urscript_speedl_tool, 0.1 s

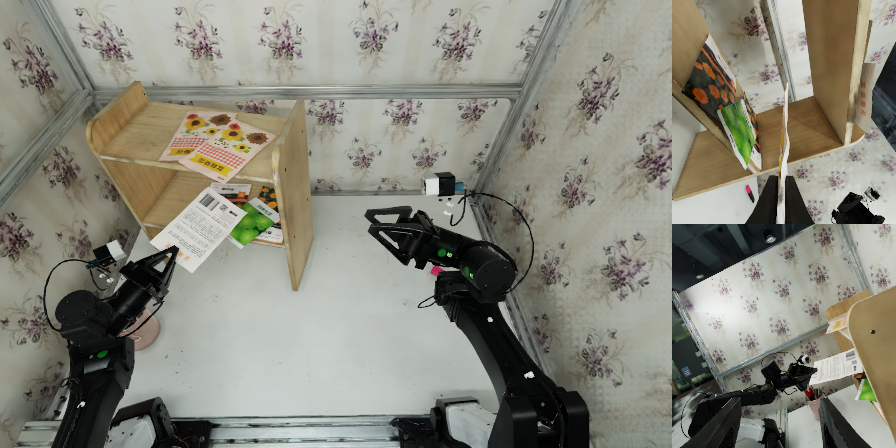R 68 433 369, -94 -31 14, -1 44 90, 54. L -328 587 416, 48 -10 87, 20 -96 -22, 4. Camera 884, 1 76 65, 100 -1 0

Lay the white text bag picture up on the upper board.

speedl(in_tool([0.000, 0.000, 0.000, 0.00, 0.00, 0.00]), a=5) # right
rq_move(102) # right
speedl(in_tool([-0.054, 0.044, -0.009, -0.14, -0.23, 0.16]), a=5) # left
rq_move(255) # left
